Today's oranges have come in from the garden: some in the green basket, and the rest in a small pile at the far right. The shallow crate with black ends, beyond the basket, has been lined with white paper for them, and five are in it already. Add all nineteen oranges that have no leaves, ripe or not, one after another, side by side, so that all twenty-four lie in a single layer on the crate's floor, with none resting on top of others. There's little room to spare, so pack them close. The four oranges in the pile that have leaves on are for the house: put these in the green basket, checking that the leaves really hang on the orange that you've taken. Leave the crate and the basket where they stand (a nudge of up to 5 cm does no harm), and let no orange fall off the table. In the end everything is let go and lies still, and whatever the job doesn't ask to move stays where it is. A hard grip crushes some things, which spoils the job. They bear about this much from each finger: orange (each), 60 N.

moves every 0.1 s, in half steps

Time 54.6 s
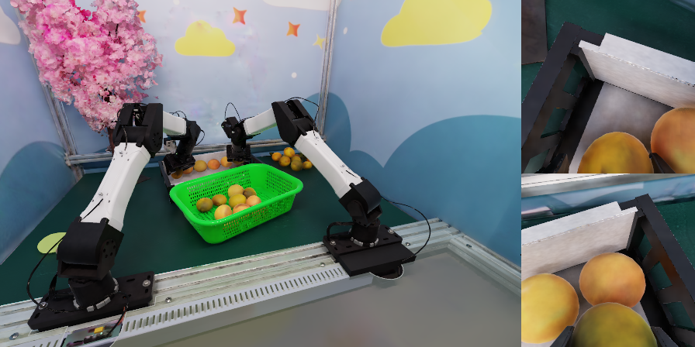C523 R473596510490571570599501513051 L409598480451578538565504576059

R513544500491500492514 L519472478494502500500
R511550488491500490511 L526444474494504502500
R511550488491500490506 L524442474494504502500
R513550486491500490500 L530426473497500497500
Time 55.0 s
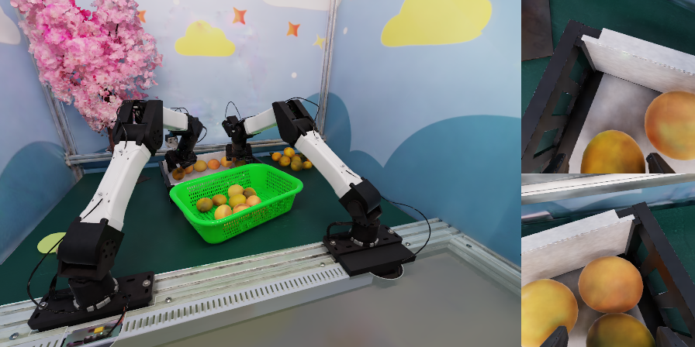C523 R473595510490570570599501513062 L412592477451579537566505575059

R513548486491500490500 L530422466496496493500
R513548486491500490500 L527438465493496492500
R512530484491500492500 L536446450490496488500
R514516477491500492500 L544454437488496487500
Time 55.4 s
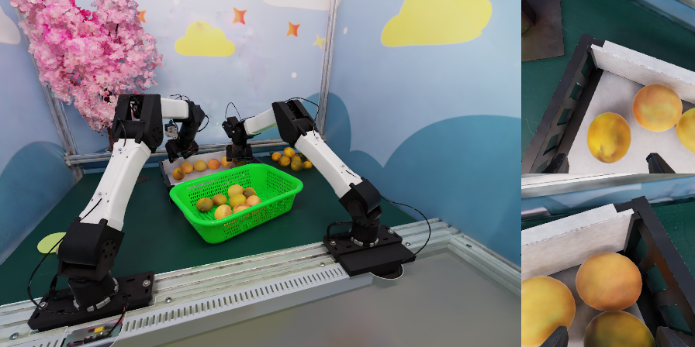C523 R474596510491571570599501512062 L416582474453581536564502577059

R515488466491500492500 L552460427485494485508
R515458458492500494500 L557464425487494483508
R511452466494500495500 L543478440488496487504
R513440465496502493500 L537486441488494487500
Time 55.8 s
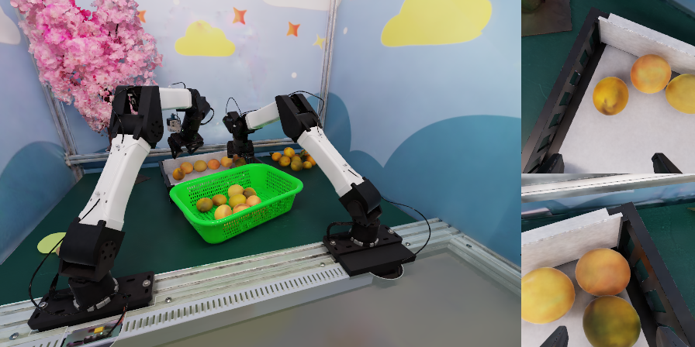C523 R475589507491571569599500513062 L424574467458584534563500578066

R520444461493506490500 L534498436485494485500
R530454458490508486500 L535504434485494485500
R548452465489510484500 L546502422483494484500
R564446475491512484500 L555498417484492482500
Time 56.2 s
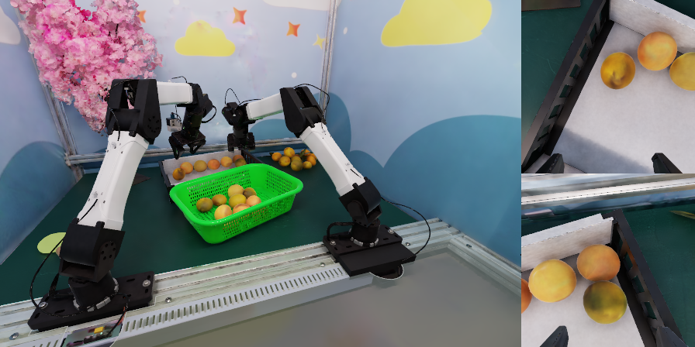C523 R478581502495574567599497512062 L429572459463588530560498580066

R583452491493514483500 L559500410484490480500
R593464498493514481500 L560502406481490478500
R608482512492516479500 L558506404481488478500
R616500518491518478500 L556510405479488477500
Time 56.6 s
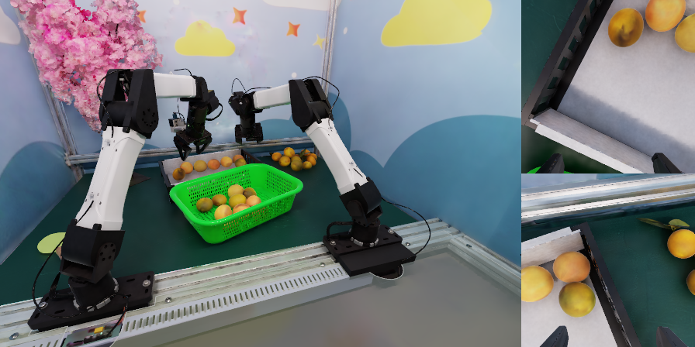C523 R489572503501574567600493506062 L438570448471592525556495583066

R613518517489516476500 L557514402479488477500
R608526514488514474500 L557516402477486479500
R604526514488512474500 L556518400477486479500
R602522514489510476500 L556518400477486479500
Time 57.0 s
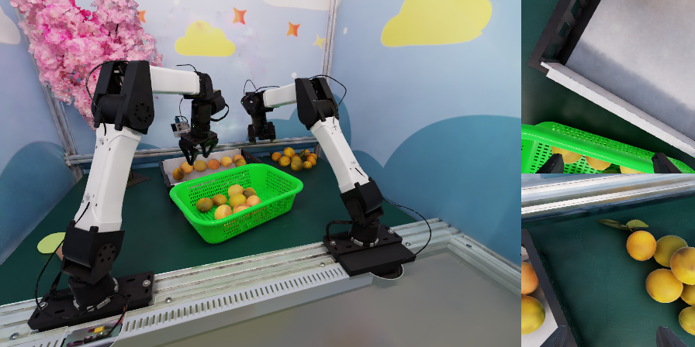C523 R504574508512575565599486499062 L448570437480596519551494586066

R598520513489510478500 L554522399477488479500
R593518513492508479500 L554522399478488481500
R584516509493506481500 L555524401478488481500
R574514505493506483500 L556526405479486483500
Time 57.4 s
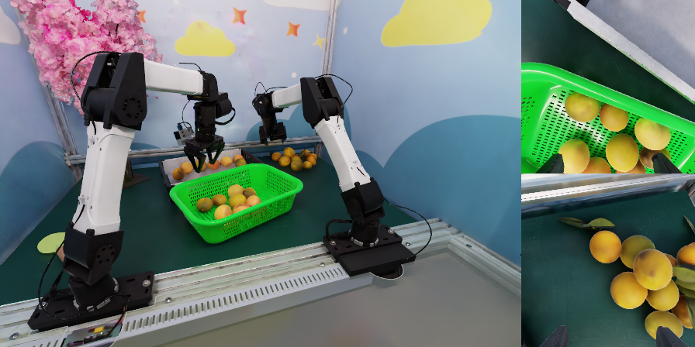C523 R517576511519576562598479495062 L456571424488599512546495589066

R562508507496504487500 L554528407479486483500
R552506506497504488500 L550530415481488485500
R540506503497504490500 L536526431484490488500
R532504501498502492500 L531524441487492491500
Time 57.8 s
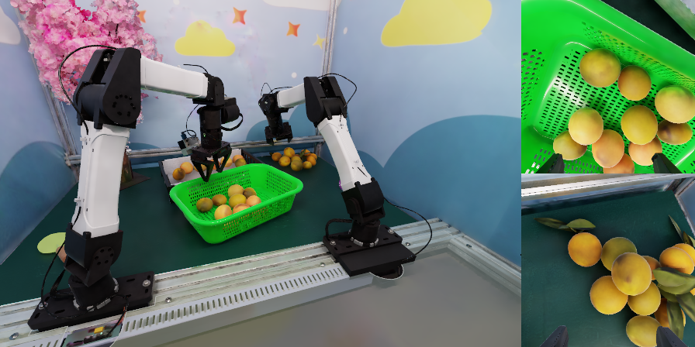C523 R523576512522576561597477494062 L464573414495600506542497591066

R527506499498502492500 L525524449488492493500
R524506497496502493500 L523526450488494495500
R524506497496504493500 L520524453488494495500
R524506497496504493500 L514522456489496497500
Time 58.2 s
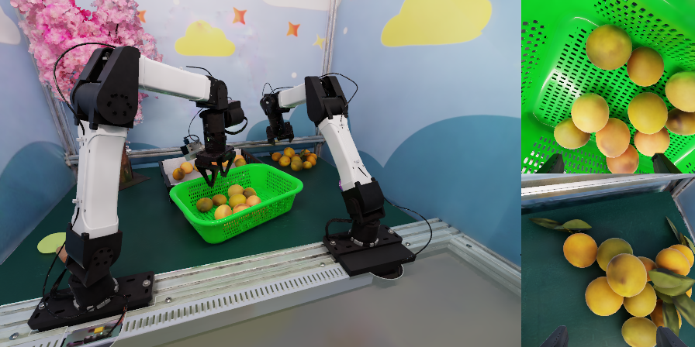C523 R524576512523576561597476494062 L468575410498600504539497592066

R522506498496502493500 L506518465489496497500
R520506496496502493500 L505518467489498499500
R520506496496502495500 L505520465489498499500
R520506496496504495500 L506522463489500499500
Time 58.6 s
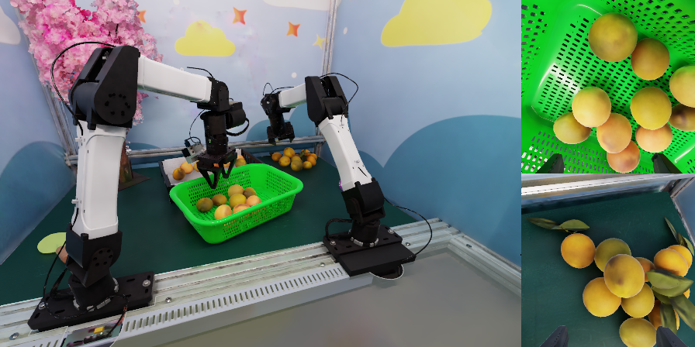C523 R525576513523576561597476494062 L470576408499600504538497592066

R520506496496504495500 L505520461487500500500
R517506495496502495500 L504518463489500499500
R513506494496502495500 L501516468490500501500
R508506493 L498516471490500501500
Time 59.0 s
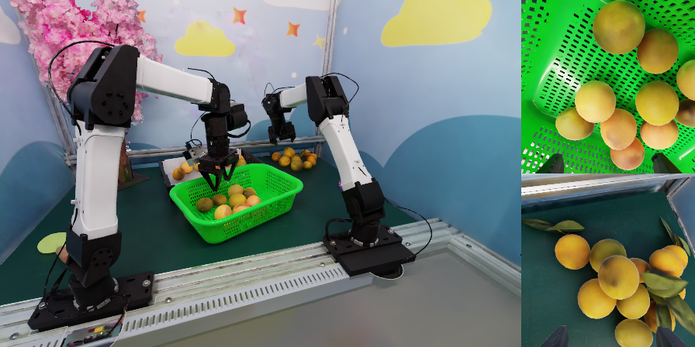C523 R526576513524576561596475493062 L471576406501600503538497593066

R507506494 L497514474490500503500
R507506494 L495516474490500503500
R505506494 L495514474490500503500
R503506495 L493514475490500503500
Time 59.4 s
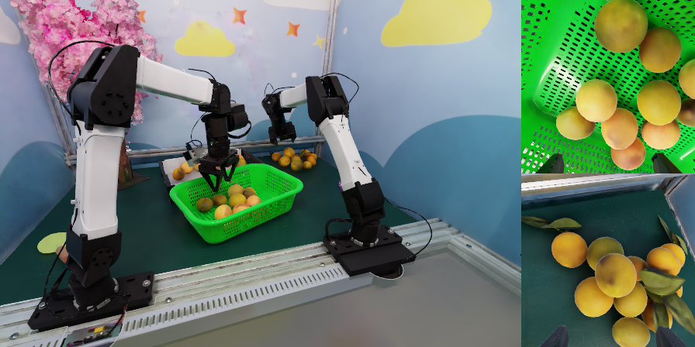C523 R527576512526576560596473493062 L471577405500600502537498593066

R501504498 L494512479490500503500
L496508485494500502500
L497504488
L495502491
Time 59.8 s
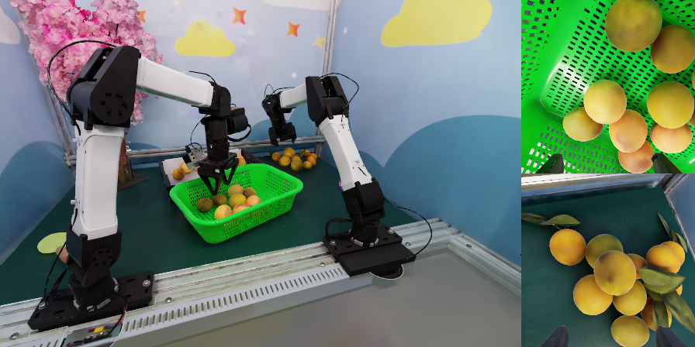C523 R527576512526576559596473493062 L471578403500600500538500593066

L497498497
hold
hold
hold
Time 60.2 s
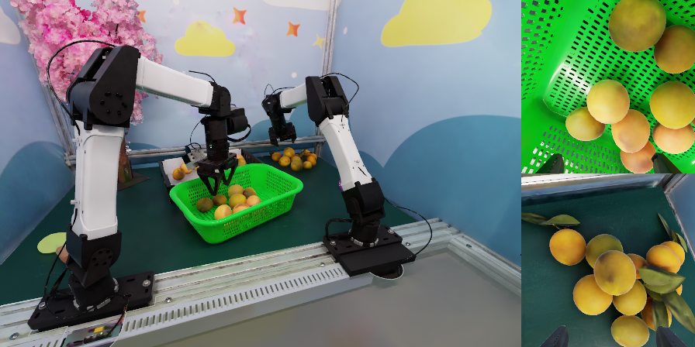C523 R527576512526576559596473493062 L471578403500600499538501593066

hold
hold
R511522516508494498500 L503528495508506500500
R523544529513490496500 L503556489518510499500
R526556540518486497500 L506574492524514497500
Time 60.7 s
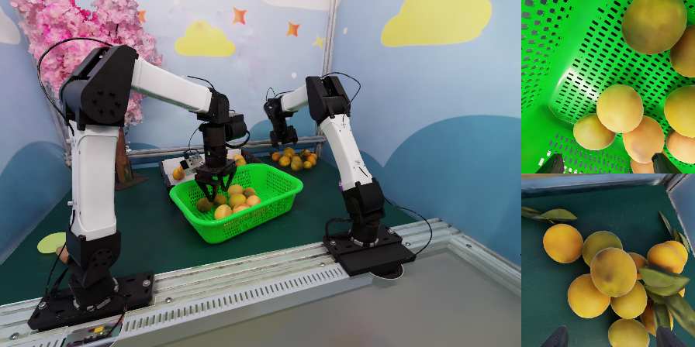C523 R530582512527575560595470495062 L469584398498600499540501592066

R521546557522486498500 L515574515530514495500
R509530572523488502500 L520570542529510494500
R498534578518490505500 L520574548526506495500
R495550568510492505500 L517566545520506496500
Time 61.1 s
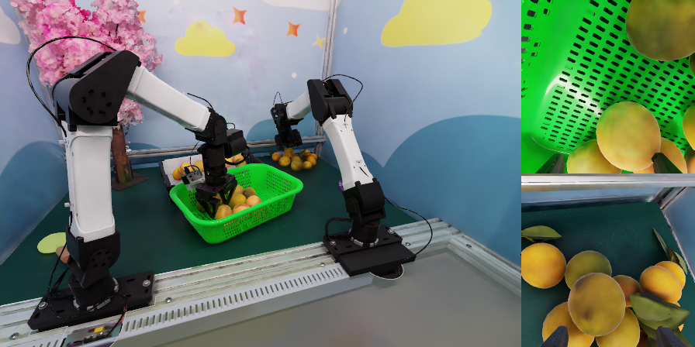C523 R535585520526569567595469495062 L470594399501600509542492590066

R495564556503494503500 L513564538512504499500
R493554540501494504500 L508558527507504502500
R497544532 L504550520505504503500
R497534524 L502536514503504503500
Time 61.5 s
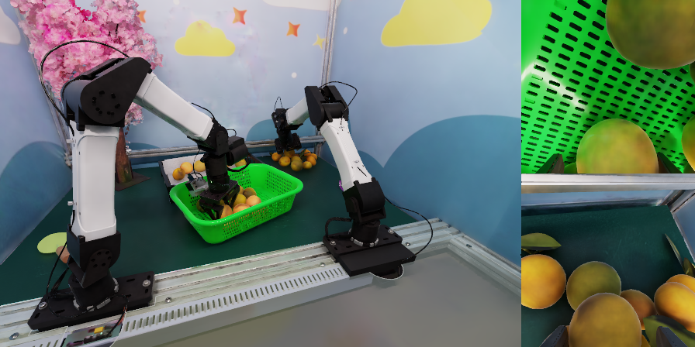C523 R535590525524569568595470496062 L472599401503599511543489590066

R495530520 L500528515503504503500
R496528516501498502495 L500524513503504503495
R496526516501498502495 L499522511501504504495
R496526514499498502490 L496522507502504506490
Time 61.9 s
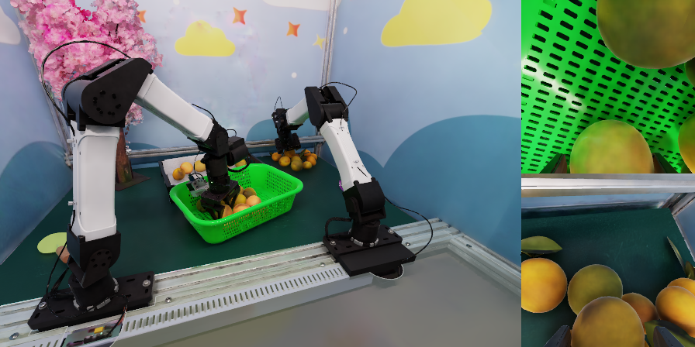C523 R534590526524569569595470497056 L472600402503599512543487589060

R497528511499498502490 L496522507500504506490
R498526509499500502490 L497520505501502504490
R499524502498500501490 L497512503501502504490
R492508494496498501490 L496492499501502502490
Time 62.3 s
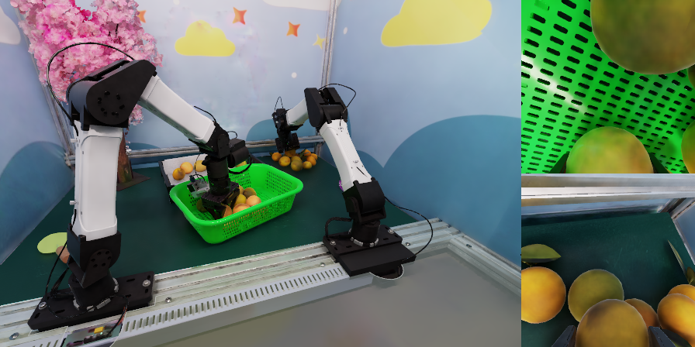C523 R535590528524567570595471496049 L472601403502599512544488589052

R485494485496498501490 L493474496499500504490
R476464476494498502490 L491440492499500502495
R467432466494498500495 L493408490501500502495
R458422454492494502495 L483384492503500503495
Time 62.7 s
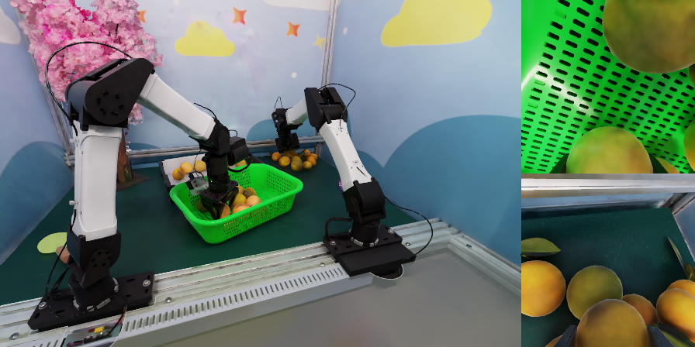C523 R534590526524570567595470497047 L471598401499599510545491589051

R444410450495488504495 L476370497507498502505
R447410453499488504505 L472390498507498504500
R437408448498482509500 L455406503504498507500
R429410443496478509500 L441416511503498510500
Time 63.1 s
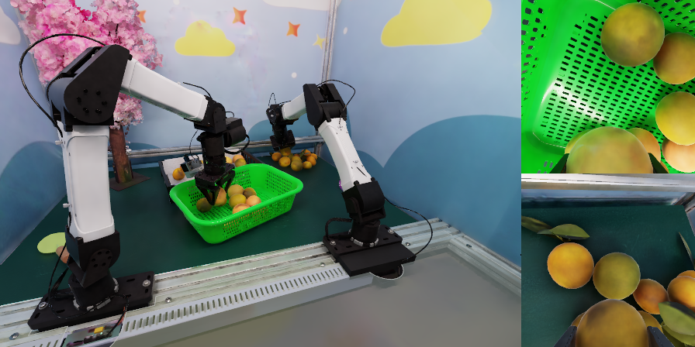C523 R527586520519574565595470505047 L467585402497599512545491589051

R423414435495474510500 L431414526503498512500
R419418428493470510500 L431410535508500512500
R416424425493466510500 L434412540508502514500
R418430424493462510500 L434420540508502514500
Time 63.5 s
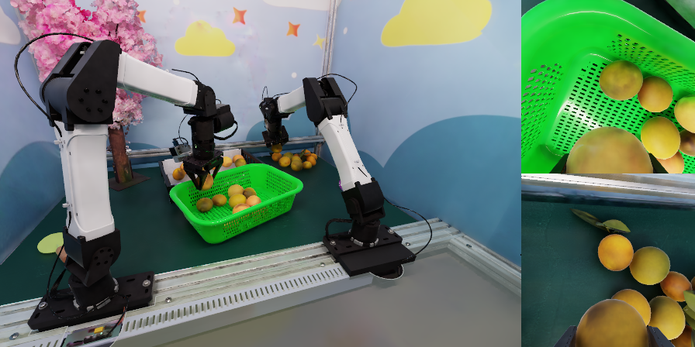C523 R515580513507578563595475520047 L457576409490598514544492589051

R418436424493460510500 L434428546507502517500
R418438424493458512500 L433440551503502518500
R416438425495458512500 L438450558502502520500
R415438423498458513500 L440456559502502520500
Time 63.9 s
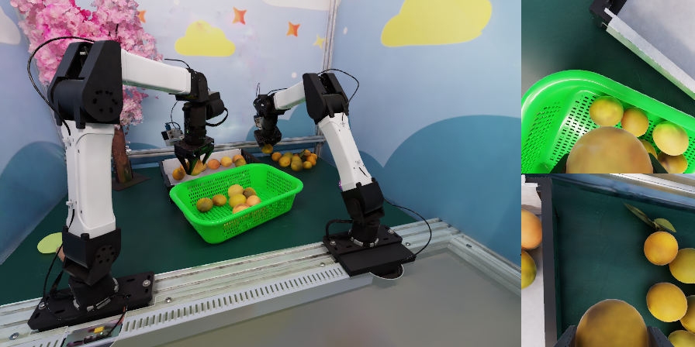C523 R503578504492581558590481539047 L448569419482597517544493589051

R413438423500458515500 L443460562504502520500
R413442423500458515500 L444462566504502520500
R414444427503460516500 L445470570506502519500
R415446429507462517500 L448476573506502519500
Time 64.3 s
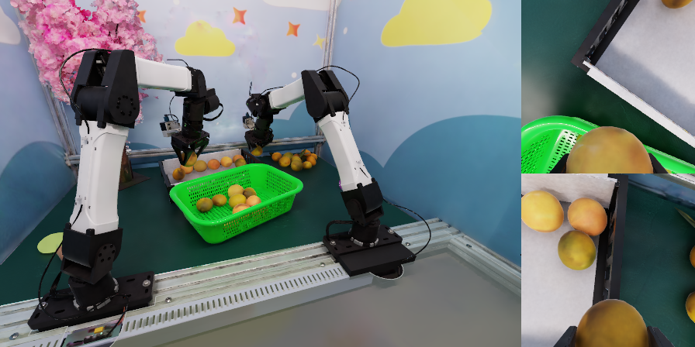C523 R492578495479583552582487555047 L441567431474595518545496589051

R421450435509466518500 L452488572506502519500
R423450441509470518500 L455492575506502519500
R432450453511474518500 L459502574506500519500
R443448460513480517500 L462504569507500517500
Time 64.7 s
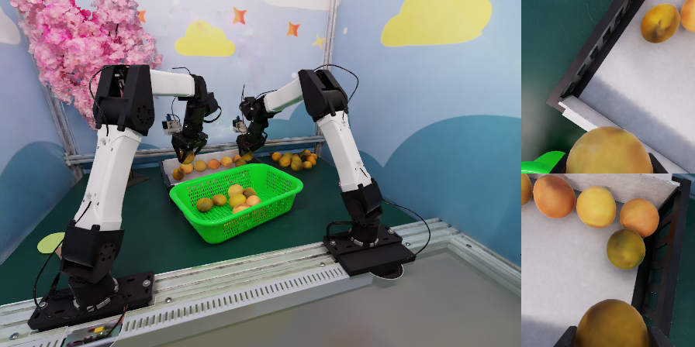C523 R482581487469582547575491566047 L435570443466592519546499589051

R458448470513484515500 L470498548506500513500
R468442476512488513500 L476494540507500510500
R472438481512490513500 L482490539509500508500
R474440481512492513500 L484492540510500507500
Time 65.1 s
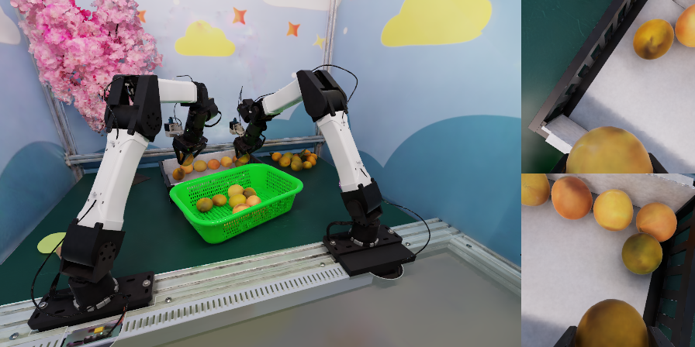C523 R479582486465581547572491568047 L432574449462591518547502588051

R475442478510492512500 L483494536508498506500
R477442478510492512500 L484492532508498506500
R480440481509494510500 L488484524509498504500
R482440482509494510500 L489482520509498504500
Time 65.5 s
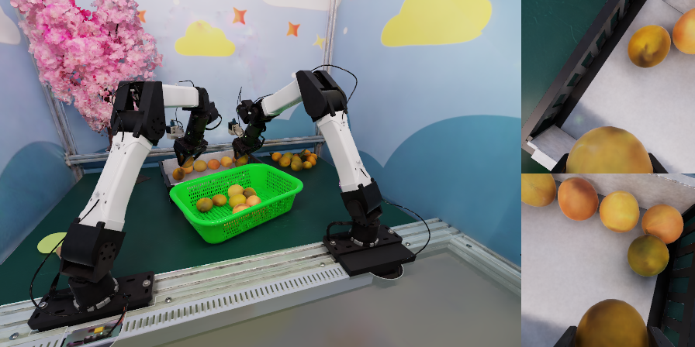C523 R478582485464581547572492569047 L431577452460590518547503588051

R482440482509494510500 L490482522509498504500
R482442482509494510500 L490486524509498504500
R482442480509494510500 L489488526509498504500
R482442480509494510500 L490486522509498504500
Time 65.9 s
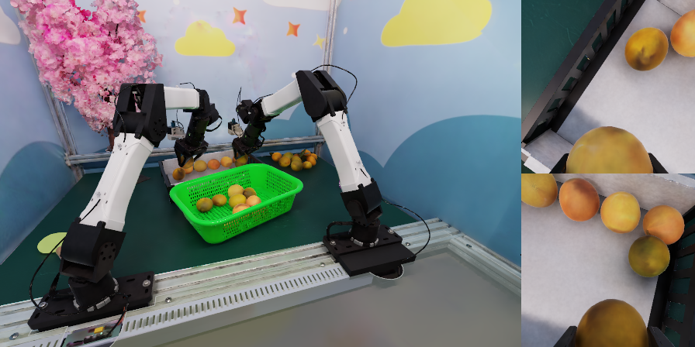C523 R478582485464581547572492569047 L431579454459589518547504588051

R482442480509494510500 L489480520509498504500
R484442482509494510500 L490476517509498502500
R485442484509494510500 L492474517511498501500
R487442483509494510500 L493476512509496502500
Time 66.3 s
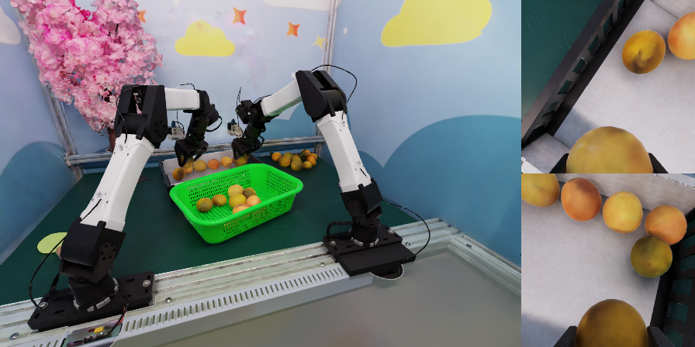C523 R477582484464581546571492570047 L430579455459589519547503588051

R487440483509494510500 L493478510509496502500
R488444487509496510500 L493478510509496502500
R488456493509498508500 L494480508506498500500
R495478497 L495484506506498500500
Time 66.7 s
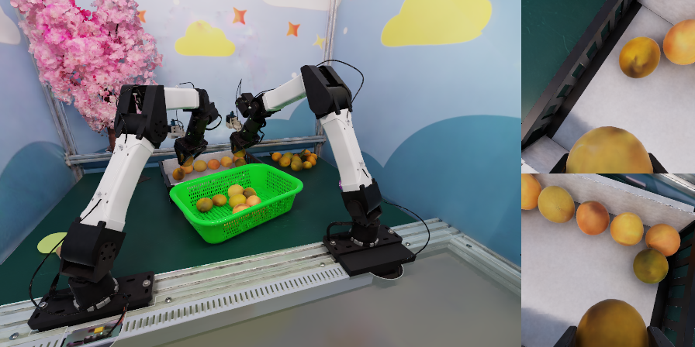C523 R475574482459577549570492571047 L430577456458588521547501588051

L497488503
R504512499 L500492500
R504510501 L501494498
R502506501 L501494498
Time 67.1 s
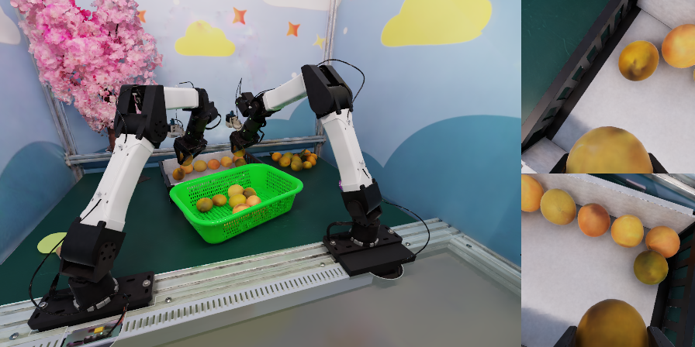C523 R475574482458576549570492571047 L429577456458588521546501589051

R502506501 L501494498
R502506501 L501494498
R502506501 L501494498
R502506501 L501494498
R502506501 L501494498
R502506501 L501494498
R502506501 L501496498
R502506499 L500494500
R500506500 L500494500
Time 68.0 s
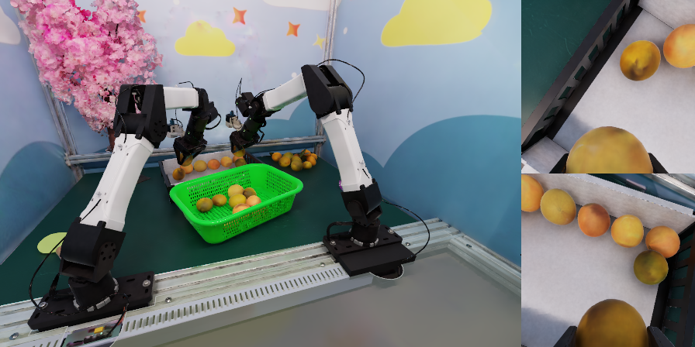C523 R475574482458576549570492571047 L429577456457588521546501589051

R500506500 L500496500
R500506500 L502496501
R500504500
R500504500
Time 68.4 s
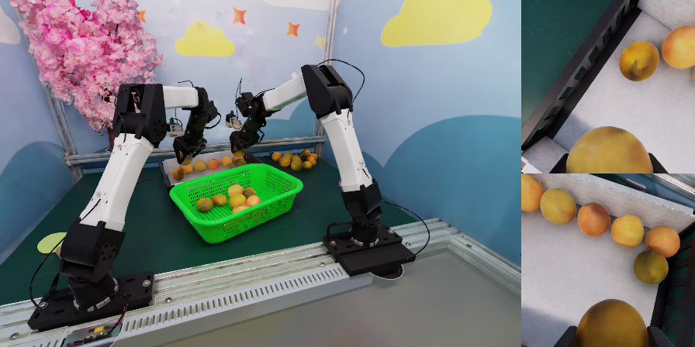C523 R475574482459577549570492571047 L429576456458588521546501589051

R500504500
hold
hold
hold
hold
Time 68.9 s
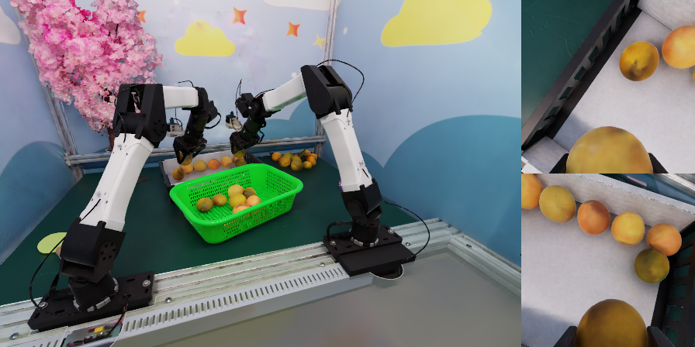C523 R475575482459577549570492571047 L429576456458588521546501589051

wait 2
R478508519503494497500 L483522513500500492500
R459518537507490494500 L467544524498502486500
R442528550510482491500 L460570528496502478500
R437534549513478488500 L462590526495504474500
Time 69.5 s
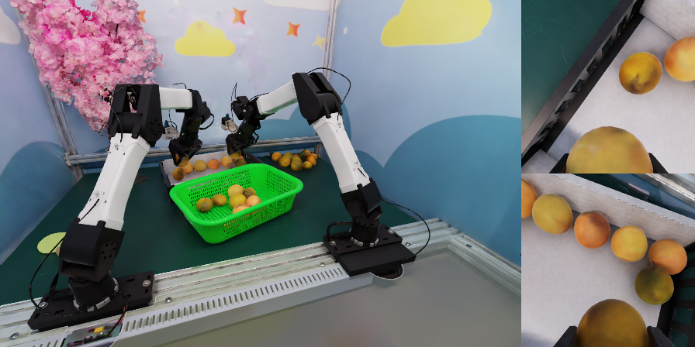C523 R469579489459577549567489573047 L423580458462590521544498590051

R441538542515474485500 L482594518495508474500
R440538538515474485500 L503592516495510476500
R454546528515476487500 L515584515499510482500
R464552521513478488500 L521580515500510487500
